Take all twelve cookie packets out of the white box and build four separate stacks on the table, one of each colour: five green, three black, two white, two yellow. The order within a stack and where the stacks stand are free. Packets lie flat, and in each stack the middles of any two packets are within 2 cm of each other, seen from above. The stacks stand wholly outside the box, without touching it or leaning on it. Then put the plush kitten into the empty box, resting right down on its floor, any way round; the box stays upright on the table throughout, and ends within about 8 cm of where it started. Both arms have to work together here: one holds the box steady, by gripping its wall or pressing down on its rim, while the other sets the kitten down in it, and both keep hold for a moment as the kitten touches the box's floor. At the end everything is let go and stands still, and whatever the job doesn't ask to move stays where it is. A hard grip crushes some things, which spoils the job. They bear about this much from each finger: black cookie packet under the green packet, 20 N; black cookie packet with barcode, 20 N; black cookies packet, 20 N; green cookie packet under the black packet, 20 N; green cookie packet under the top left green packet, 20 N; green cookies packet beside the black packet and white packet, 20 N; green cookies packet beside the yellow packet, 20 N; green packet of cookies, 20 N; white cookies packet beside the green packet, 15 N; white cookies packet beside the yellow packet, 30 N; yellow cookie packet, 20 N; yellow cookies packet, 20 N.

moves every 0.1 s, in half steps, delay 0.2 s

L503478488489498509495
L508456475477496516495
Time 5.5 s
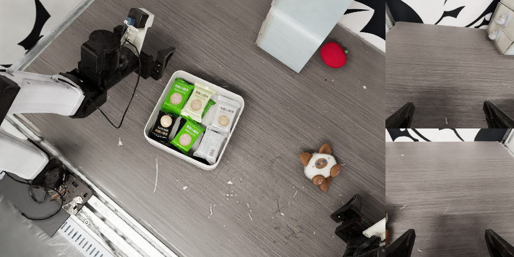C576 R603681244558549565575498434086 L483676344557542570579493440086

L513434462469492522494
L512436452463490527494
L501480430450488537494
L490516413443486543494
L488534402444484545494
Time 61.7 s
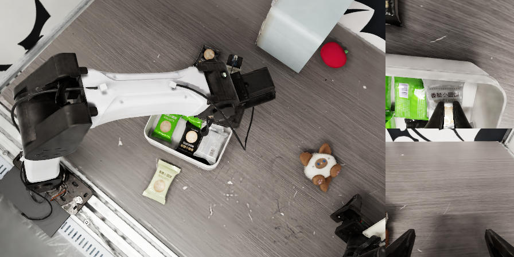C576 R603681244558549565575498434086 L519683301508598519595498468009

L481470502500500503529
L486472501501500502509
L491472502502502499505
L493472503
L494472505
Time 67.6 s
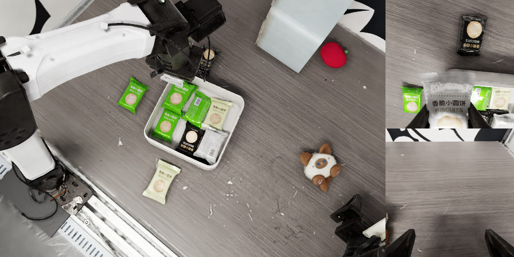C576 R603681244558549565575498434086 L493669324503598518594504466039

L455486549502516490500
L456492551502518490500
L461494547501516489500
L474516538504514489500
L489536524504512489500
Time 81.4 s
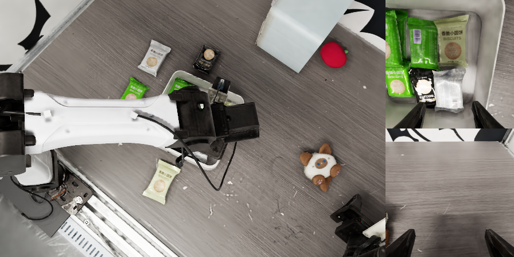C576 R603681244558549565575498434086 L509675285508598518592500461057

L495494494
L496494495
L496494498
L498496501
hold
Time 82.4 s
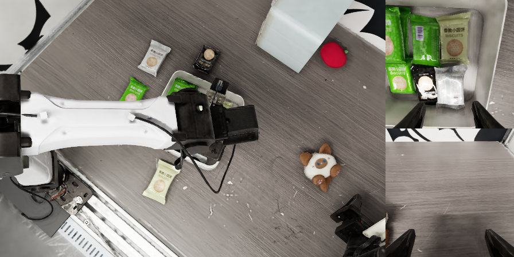C576 R603681244558549565575498434086 L508675284507598518592500461057

L504556499
L507562499
L511558501
L511556501
L508542501
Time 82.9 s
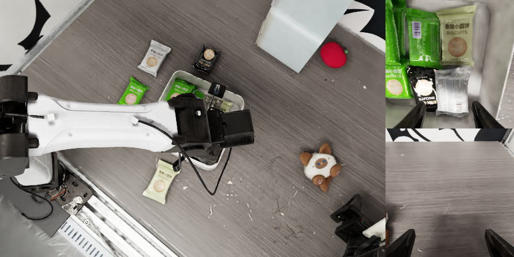C576 R603681244558549565575498434086 L508681284507598519592500461057

L508530501
L507524499
L504522499
L503522500500500503495
L500522500500500503495
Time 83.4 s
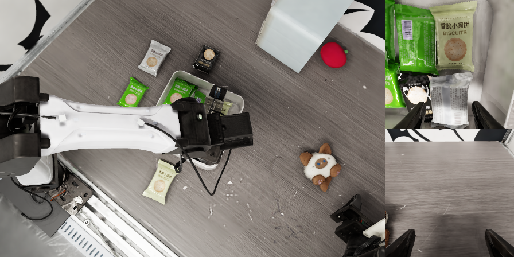C576 R603681244558549565575498434086 L509683284509598519592499461057

L498520501500500503494
L498512501500500503494
L500504500500500500494
L501500502500500500494
L501498502500500500494
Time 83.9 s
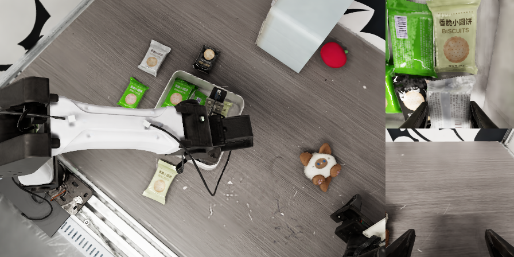C576 R603681244558549565575498434086 L509686284508598519592500461046

L500498500500502500494
hold
hold
hold
hold
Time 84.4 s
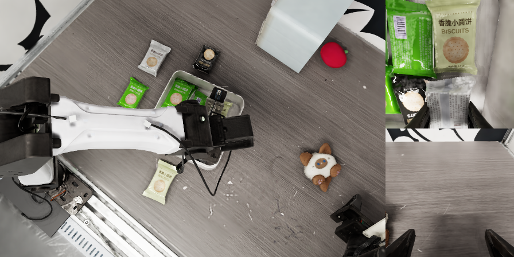C576 R603681244558549565575498434086 L509686284508598519592500461041

L501466502
L503432503
L501400514
L496378524
L474396544
L453422563
L449454558499502506500
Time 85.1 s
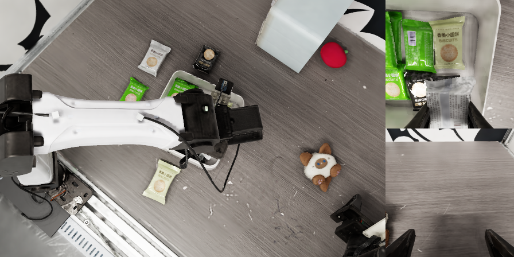C576 R603681244558549565575498434086 L511672287510598519592498461040

L452470559498506504500
L458478559498510501500
L463478556497510497500
L459482561497508497500
L462486561497510497500
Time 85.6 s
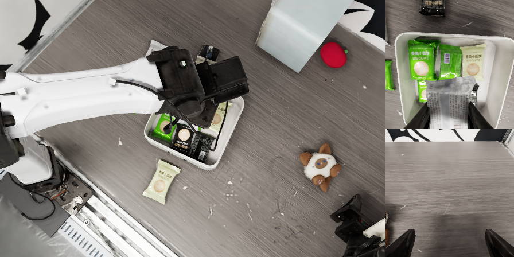C576 R603681244558549565575498434086 L502668302506598520593502463040

L469488553496510495500
L468488556498510494500
L469486561499512493500
L473486555499510493500
L472484561499510493500
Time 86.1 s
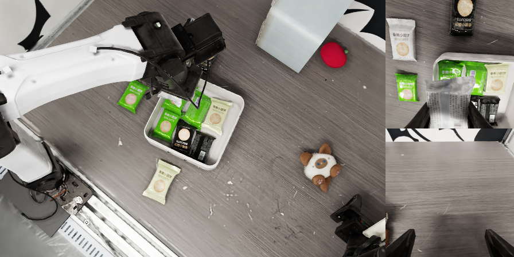C576 R603681244558549565575498434086 L493668315504598519592503462040

L473484563498512491500
L478484559500510490500
L480488565501510492500
L484492569501512492500
L487496567501512492500
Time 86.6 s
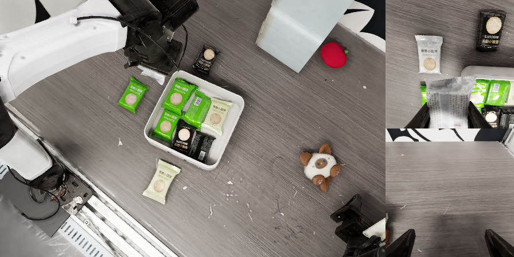C576 R603681244558549565575498434086 L483668328504598518592503461040

L489518563501510492500
L494534551501510492500
L499540544501508492500
L503546529499508493500
L507544515499506493500
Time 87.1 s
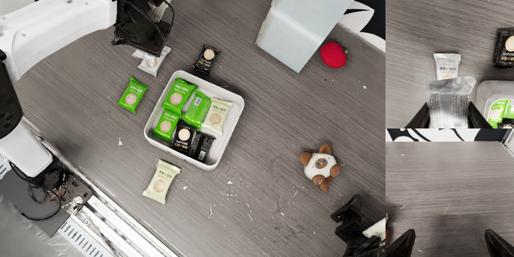C576 R603681244558549565575498434086 L479672338505598518591503459041

L511538507501506492500
L512530506501504492500
L513524507501504492500
L515520509501502492500
L512522506499502493500
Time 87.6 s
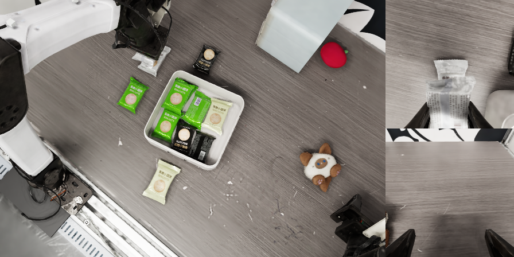C576 R603681244558549565575498434086 L478679340506598518591502458041

L509522505499502493500
L508524504501502494500
L508516504501502494500
L508510504
L508506504
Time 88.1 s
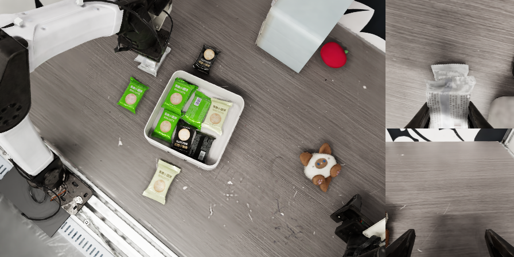C576 R603681244558549565575498434086 L479683340506598518591502458041

L507504502
L506504501
L506504501
L506504501
L504502499
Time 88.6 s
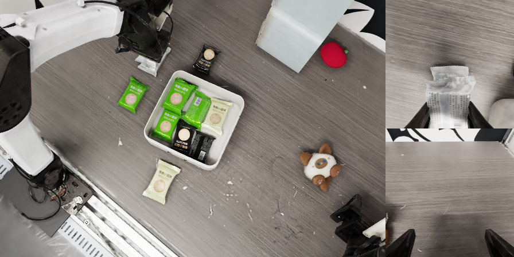C576 R603681244558549565575498434086 L479683340507598519590502457041

hold
hold
hold
hold
hold
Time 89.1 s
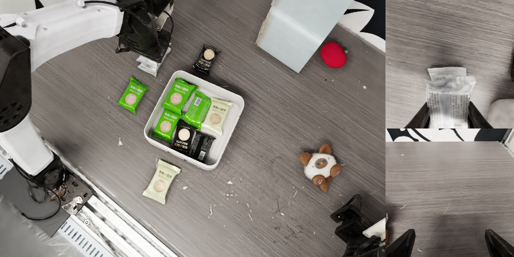C576 R603681244558549565575498434086 L480683340509598519590500457041

hold
L498514501
L498528501
L498526501498500501515
L501514502500500500515
L505498506503500497509
L504494505
